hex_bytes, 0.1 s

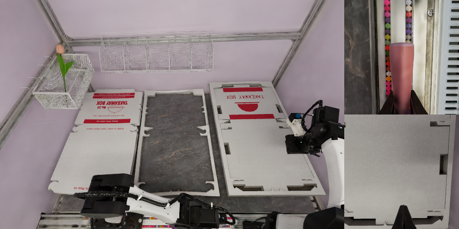R 442 665 335, 0 94 34, 100 0 0, 0. L 89 860 95, 34 94 0, 0 0 -100, 22. Camera 876, -3 79 61, 100 3 0

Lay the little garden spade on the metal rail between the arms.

7E481A86A7FF7B67F9FFF7FF8128007EE7FF805821
